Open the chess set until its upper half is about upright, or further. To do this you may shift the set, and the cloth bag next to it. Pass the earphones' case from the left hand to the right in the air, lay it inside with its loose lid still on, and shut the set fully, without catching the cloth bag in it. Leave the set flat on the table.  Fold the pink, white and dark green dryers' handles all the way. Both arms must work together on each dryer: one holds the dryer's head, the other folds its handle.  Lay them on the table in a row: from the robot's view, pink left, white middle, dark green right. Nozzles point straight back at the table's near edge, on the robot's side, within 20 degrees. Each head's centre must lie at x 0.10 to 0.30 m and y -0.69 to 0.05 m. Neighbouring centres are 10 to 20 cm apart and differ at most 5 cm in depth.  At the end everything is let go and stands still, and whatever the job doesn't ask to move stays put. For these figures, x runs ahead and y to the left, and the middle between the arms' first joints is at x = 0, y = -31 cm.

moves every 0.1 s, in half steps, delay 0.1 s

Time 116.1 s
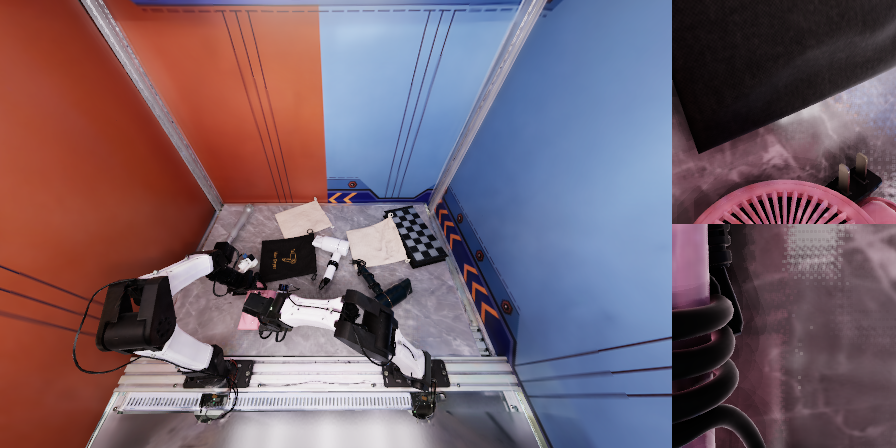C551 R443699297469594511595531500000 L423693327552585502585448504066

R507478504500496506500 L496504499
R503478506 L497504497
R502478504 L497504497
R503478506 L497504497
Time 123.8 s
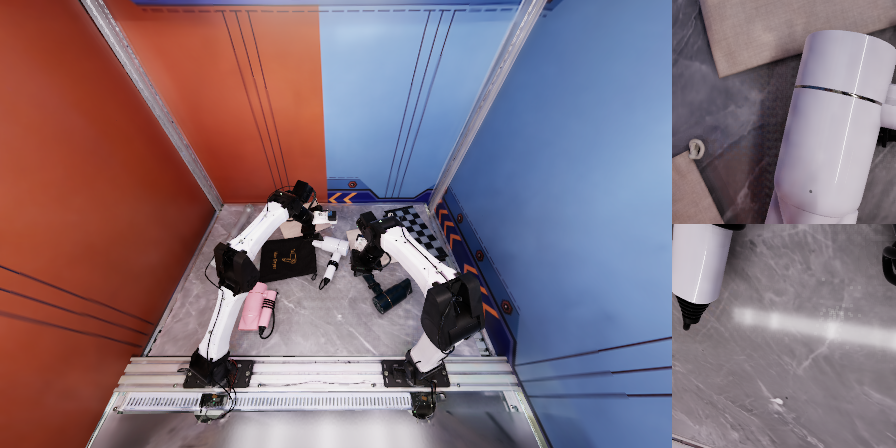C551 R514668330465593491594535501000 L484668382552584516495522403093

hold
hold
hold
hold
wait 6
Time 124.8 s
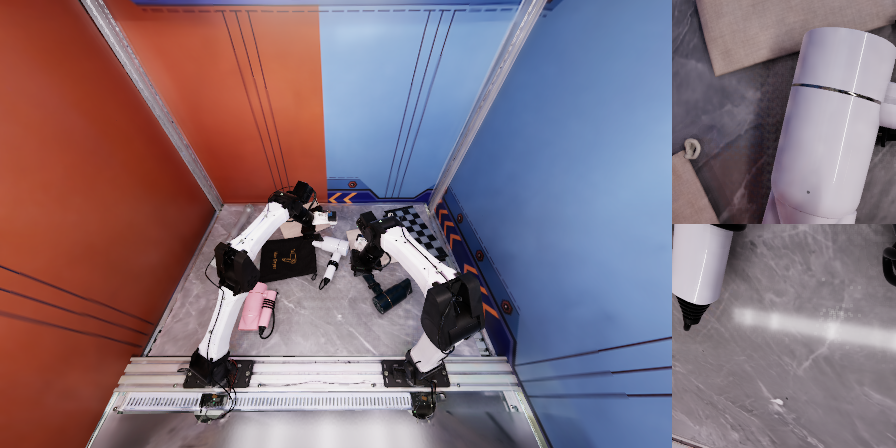C551 R514668330465593492594535501000 L484669382552584516495521402093

L497496500
L499496501
L500500497506502503492
L501502493510504507492
L504504487519510512495
L514488491532516513500
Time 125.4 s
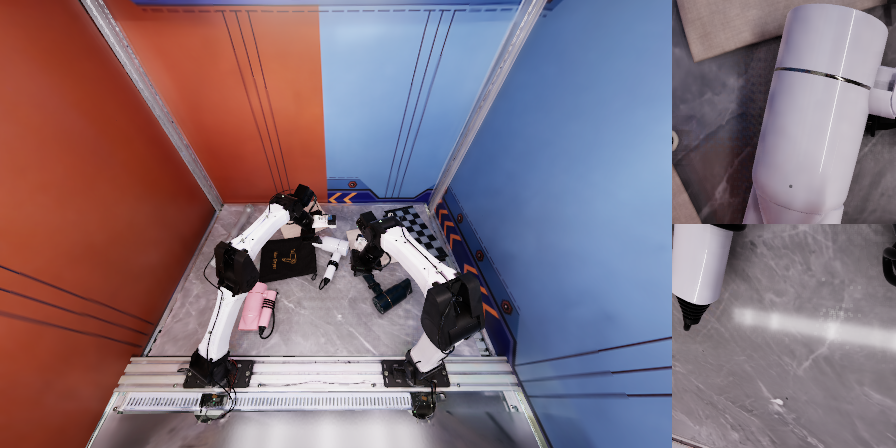C551 R514668330465593492594535501000 L482673380548587513493518402085

L518478492543520516500
L518478498549522515500
L517504508546520516500
L520530519543516513500
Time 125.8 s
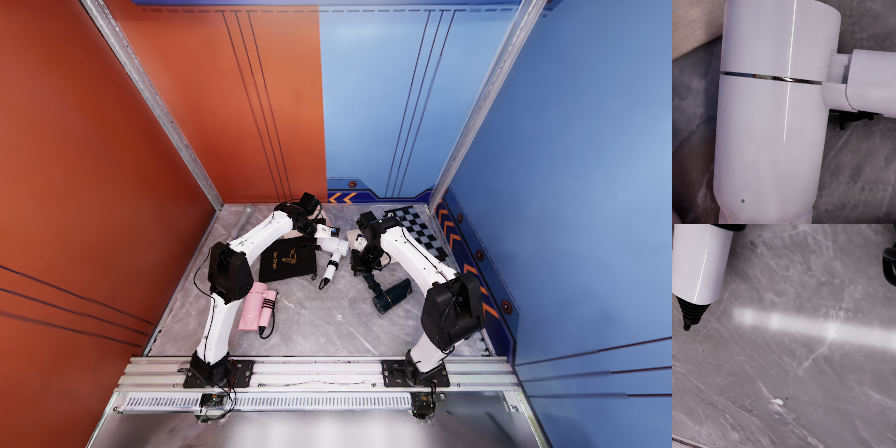C551 R514668330465593492594535501000 L484677374540590518480528406085

L516524526533510506500
L519526535524504501500
L524512542521502495500
L528520540517500494500
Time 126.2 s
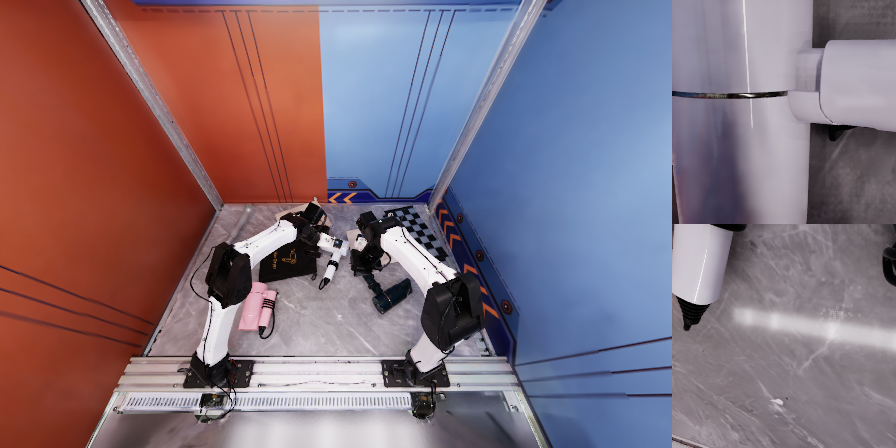C551 R514668330465593492594535501000 L485684374536590525473536411085

L519526529511500497500
L518542522
L519544518
L519544518
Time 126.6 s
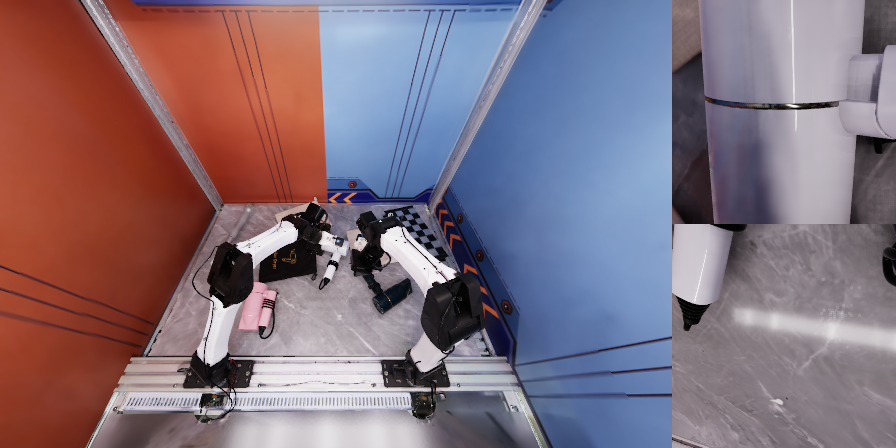C551 R514668330465593492594535501000 L487685377537588530474541413085

L520540516
L517528516
L519522518
L520518519
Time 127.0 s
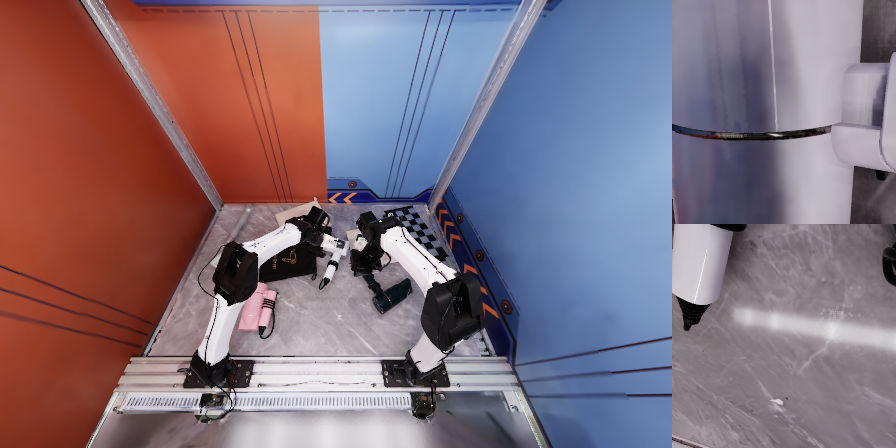C551 R514668330465593492594535501000 L488690378536589529473540412085

L522520521
L520518522
L519510521504500496500
L516504518504500496500
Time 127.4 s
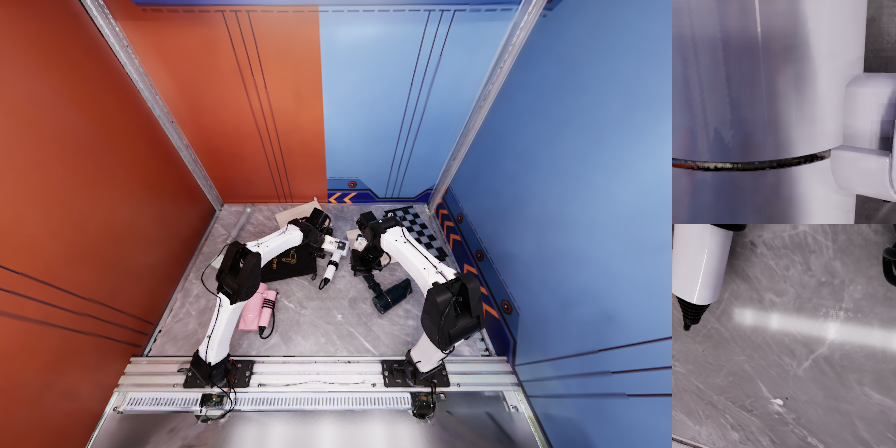C551 R514668330465593492594535501000 L488693378536589529473539412085

L516500518504500496500
L515502517504500496500
L513502515
L510504510
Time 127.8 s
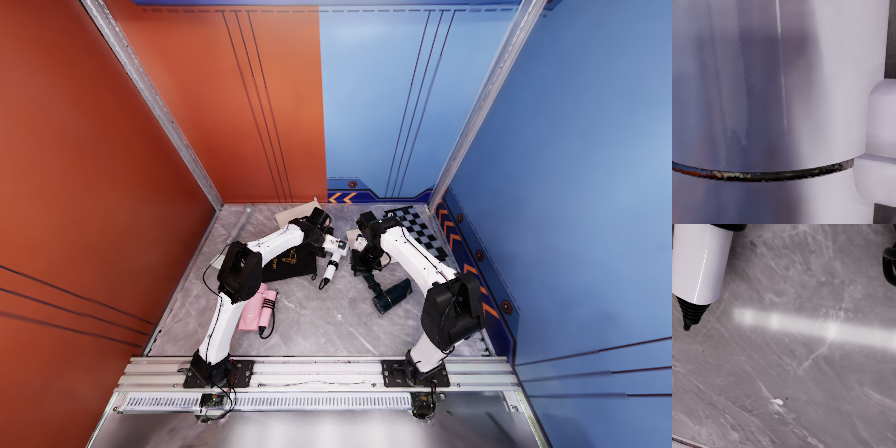C551 R514668330465593492594535501000 L489693380536588530473541413085

L509504505
L507500504
L506496503
L503496500
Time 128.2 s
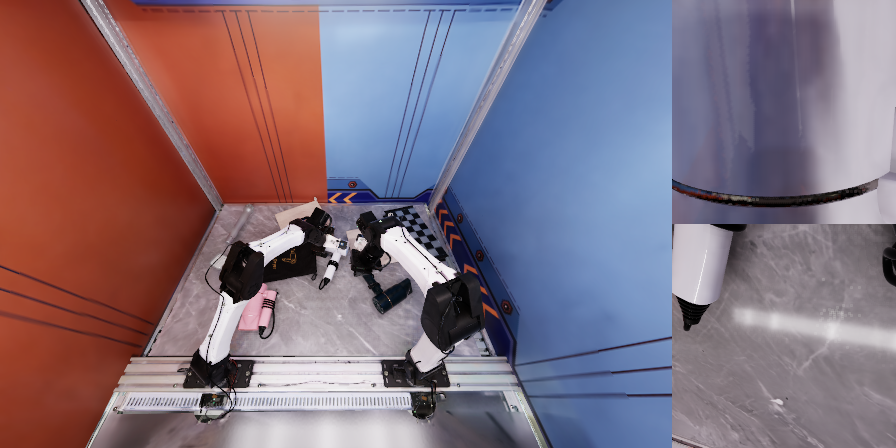C551 R514668330465593492594535501000 L490694381537588531473542413085

hold
hold
hold
L500500497500500500460
L500500497500500500460
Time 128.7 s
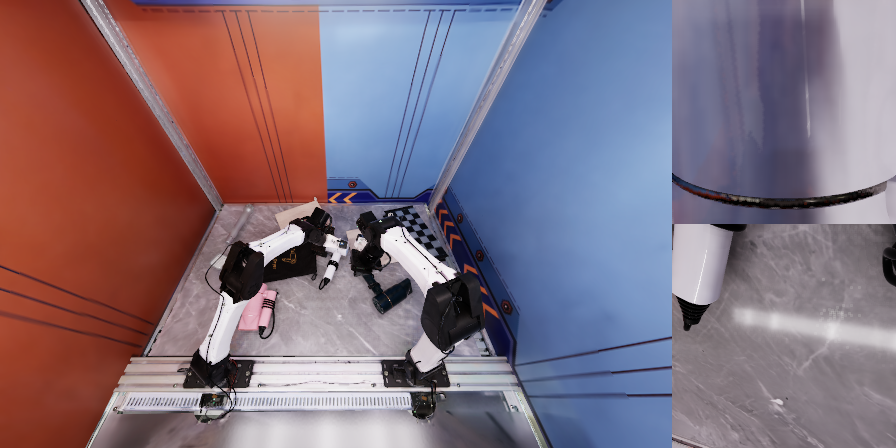C551 R514668330465593492594535501000 L490694381537588531473542413076

L500500497500500500460
L500500497500500500460
L500500497500500500460
L500500497500500500460
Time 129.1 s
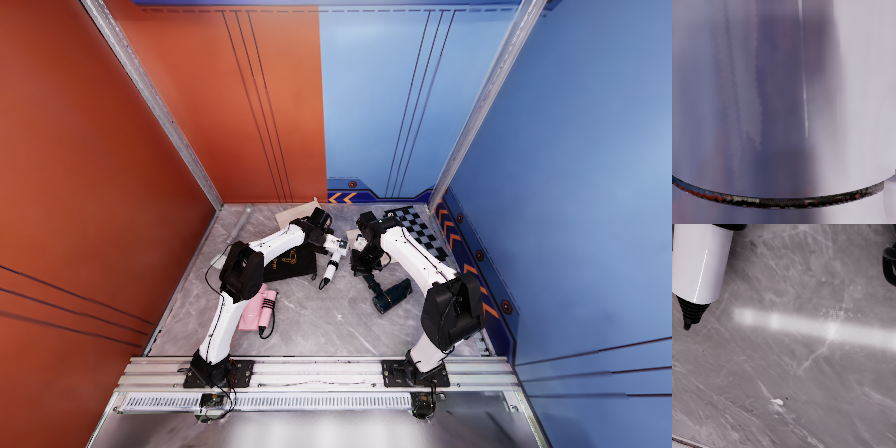C551 R514668330465593492594535501000 L490694381537588531473542413065

hold
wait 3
R514498497 L506476505
R527498495 L510452512
R542496490 L518426519
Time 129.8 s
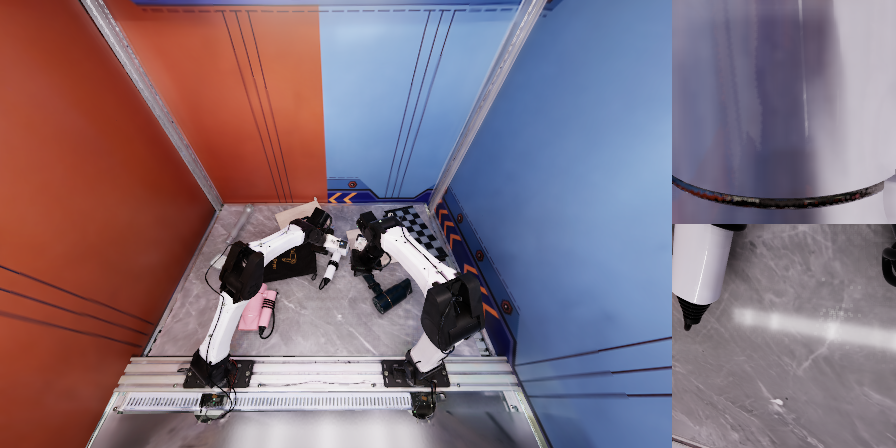C551 R515668330465593492594535500000 L490694381537588530473541413065

R555494483 L521404530
R547492476 L514386526
R539490473500494500500 L503384517
R523492475500492500500 L494410503
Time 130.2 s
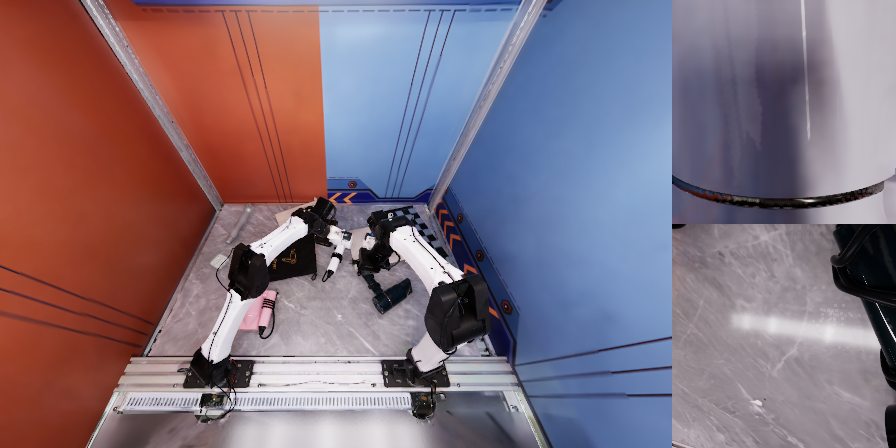C551 R522668331465593493594535498000 L495682385538587531473543414065

R515496478500494500500 L484418485496490502490
R511496480 L474426467493482504490
R508496480 L475442471494482503490
R507494481 L479446472500472500490
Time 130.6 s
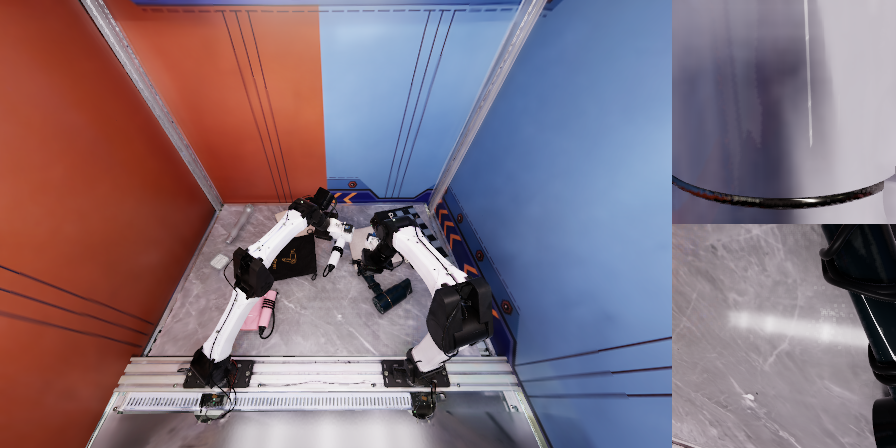C551 R523668330465593493594535500000 L494673383535589530475540412065

R505496483 L481440477507462496490
R507496484 L475434468513454493490
R505496486 L481416474522448488490
R503498491 L482406481528446485490
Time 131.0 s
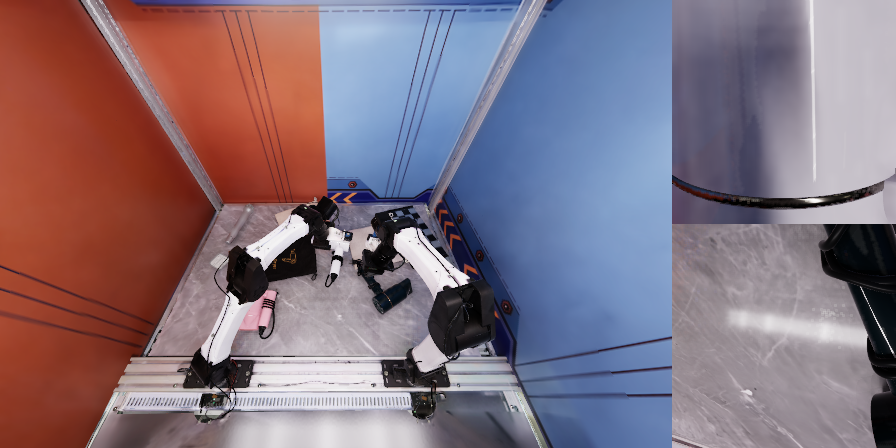C551 R524667329465593493594535501000 L490679373523594526486530406065

R501500496 L483408486529444484490
L480418486528442485490
L474430481525440488490
L472436480524440489490
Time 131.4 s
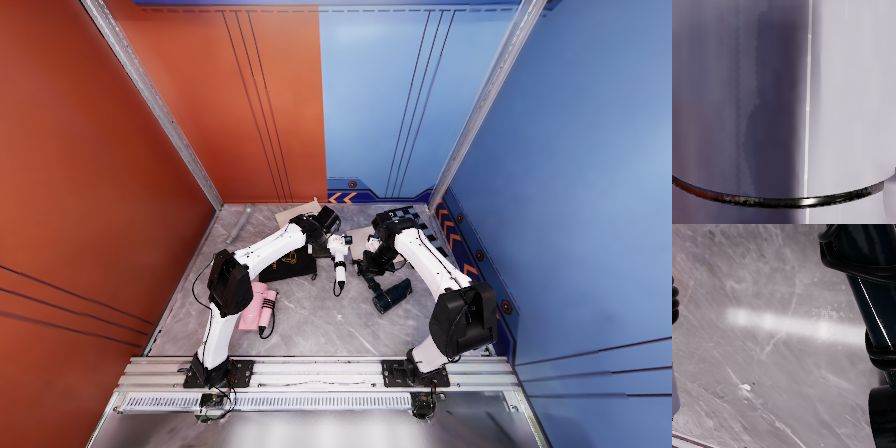C551 R524667328465593493594535501000 L487677364515592535508534406065

L471438475522440488490
L469438474524440487490
L467438474525440488490
L465438473524440489490
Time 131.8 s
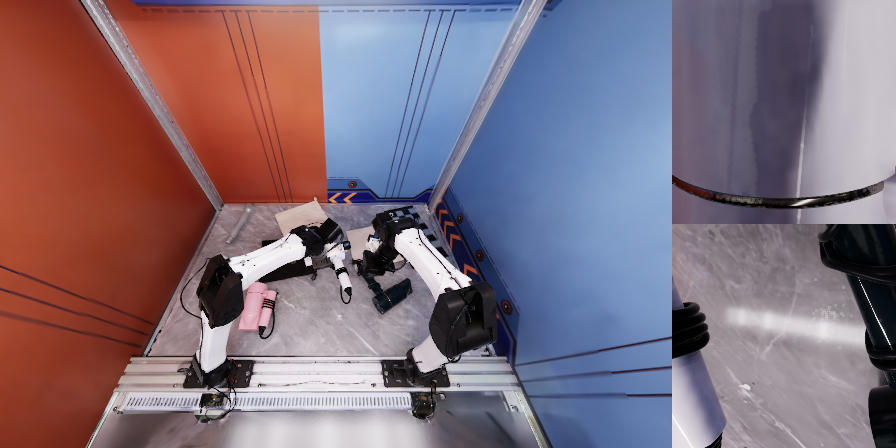C551 R524667328465593493594535501000 L483678355504592539529536411065

L465442473524440489490
L459446467521440492490
L454450462520438494490
L452452460520438497490
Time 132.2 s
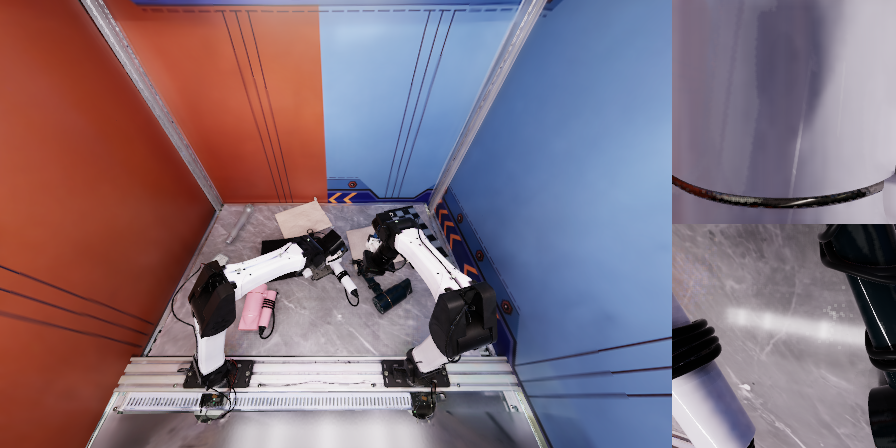C551 R524667328465593493594535501000 L480678346495591542550538422065

L451454459520438497490
L448454459518440498490
L446454458520440499490
L444454458518440501490
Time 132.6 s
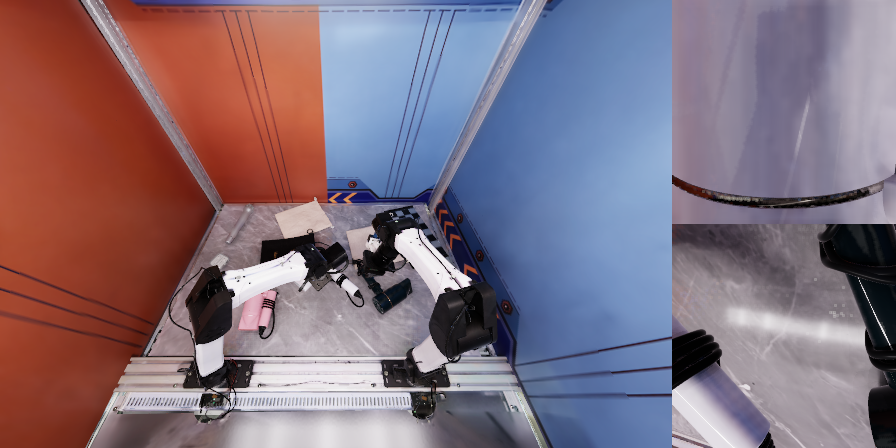C551 R524667328465593493594535501000 L476680337484590540568539438065

L443454455520440502490
L442456454519440504490
L441456455519440504490
L439456454517442505490
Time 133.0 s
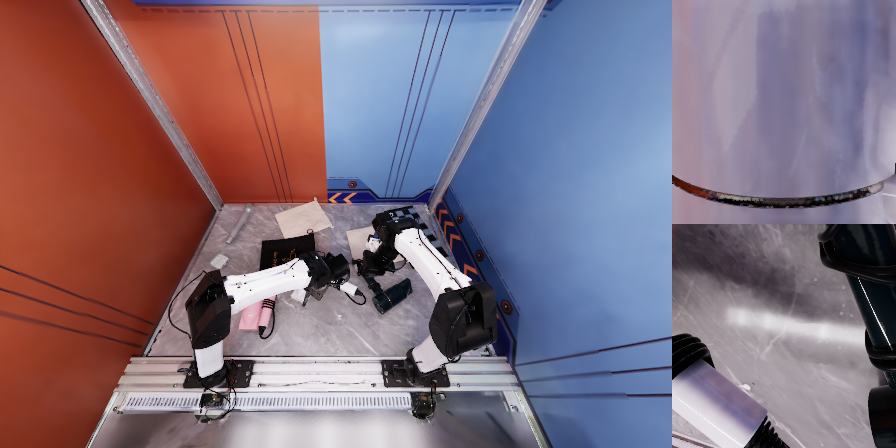C551 R524667328465593493594535501000 L472680327474590535582540458065

L438456452517442505490
L438456450516444507490
L440458447513444507490
L448488456511454505490
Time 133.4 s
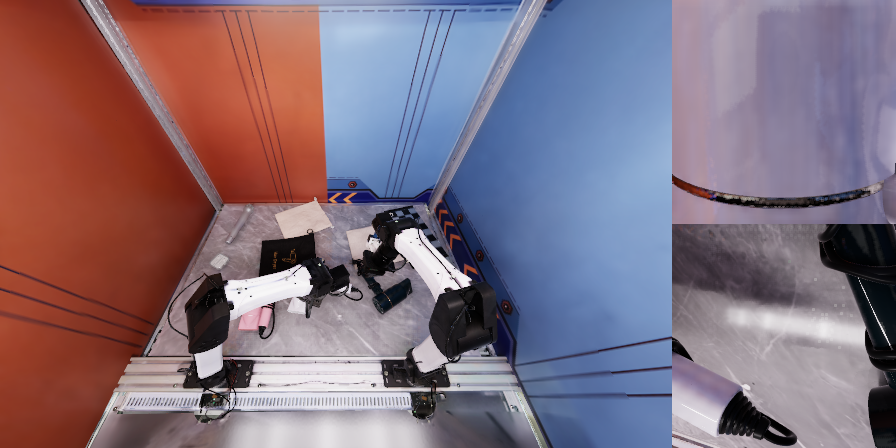C551 R524667328465593493594535501000 L468681319465589530589541482065

L455512469510464507490
L463524481509474508490
L480522495510484504490
L492520506511492502490
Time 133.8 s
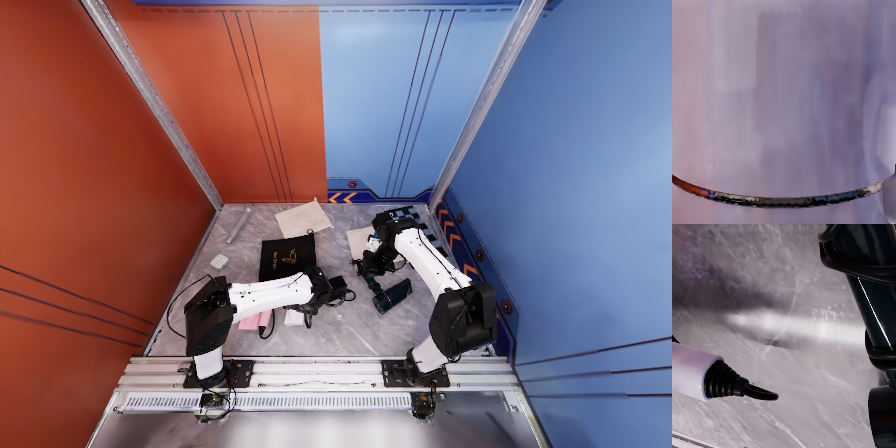C551 R524667328465593493594535501000 L463686312459588524590543498065

L493520507509496505490
L492514509507498507490
L490510510507500510490
L488506510506500511490
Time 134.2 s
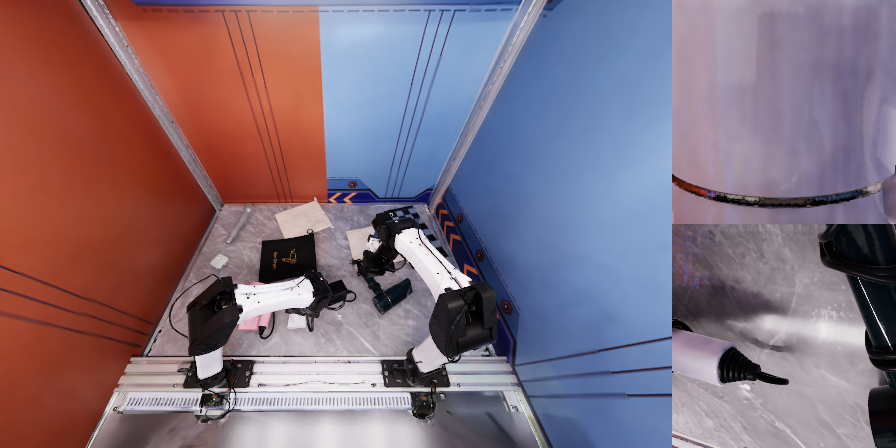C551 R524667328465593493594535501000 L464691311461589524592540501065

L486504509506500511490
L485502508506500511490
L483502506505500513490
L483506506505502513490
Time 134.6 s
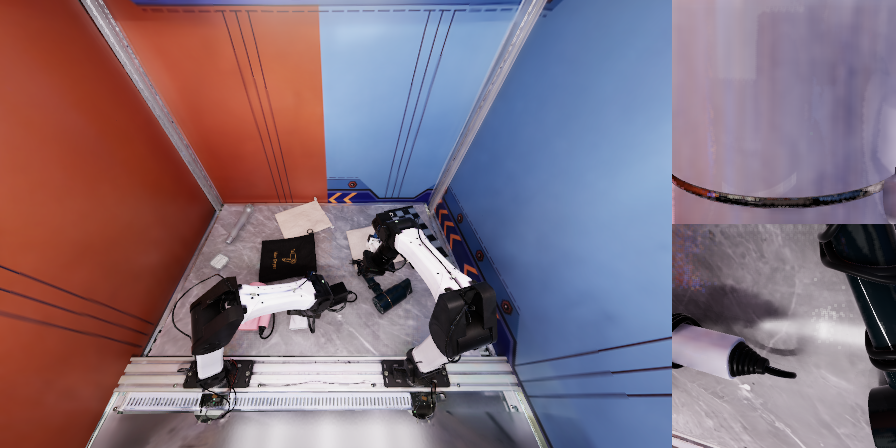C551 R524667328465593493594535501000 L465693311462589525592539502065

L483506506502502513490
L482504508502502513490
L482504508500502511490
L483504506500502511490
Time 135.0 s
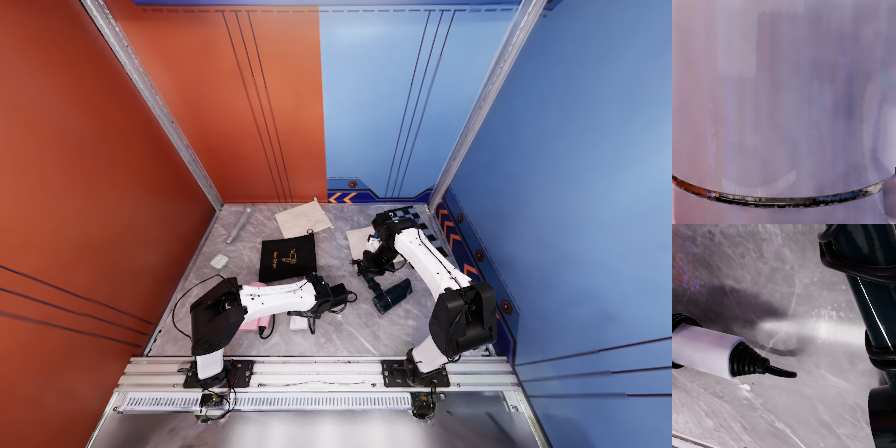C551 R524667328465593493594535501000 L465694311462589526592539503065

L483504506500502511490
L483504506500502511490
L483504506500502511490
L485504505500502511490
L483498506500502511521
L480492509500502511521
L479486511500502511519
L476476513500502511500
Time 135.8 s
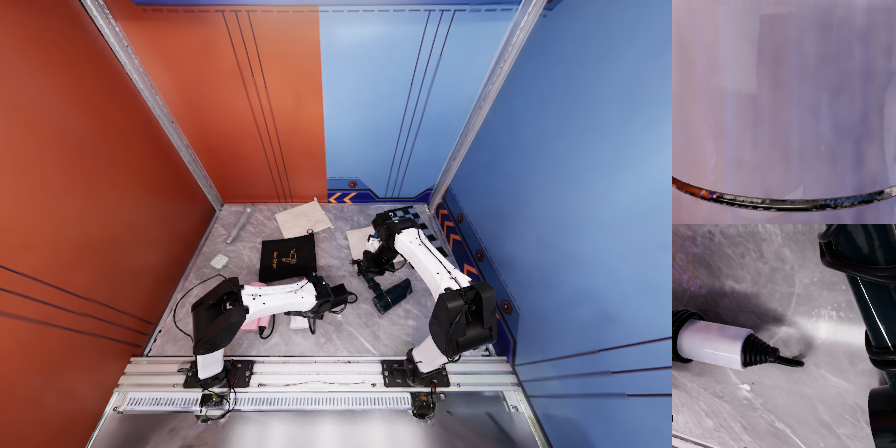C551 R524667328465593493594535501000 L465694311461588526592540503084

L486456509502502510500
L496438504502502510500
L506418503499502501500
L509408503497502494500
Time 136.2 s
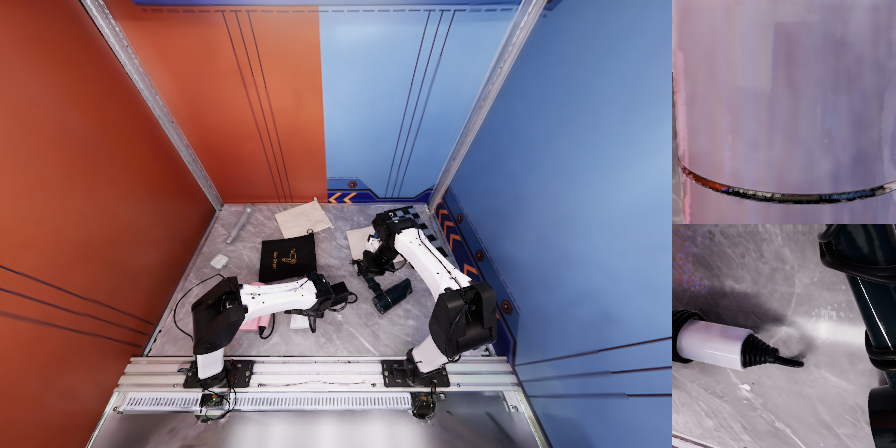C551 R524667328465593493594535501000 L466691312461588526592540503084

L492428509492502482500
L479444513489502468500
L472460523485502458500
L475474529484502452500
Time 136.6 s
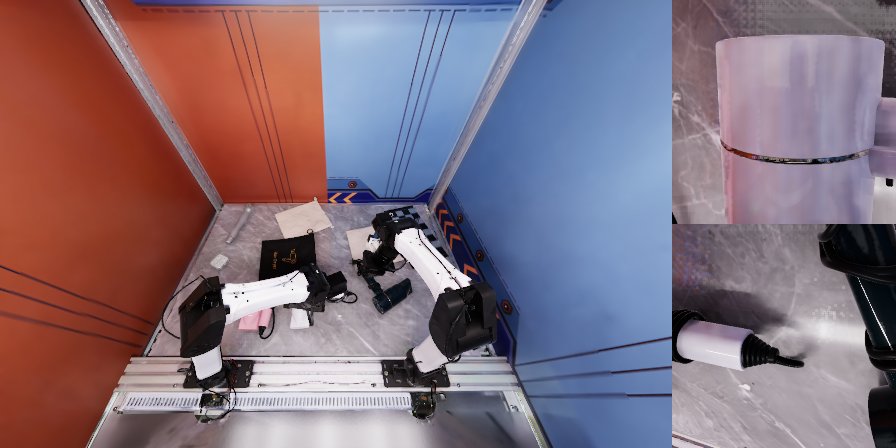C551 R524667328465593493594535501000 L466684314471593524596529503084

L490484531486506448500
L498486528486508445500
R484508502 L502484530487510444500
R468516505 L504482534488510442500
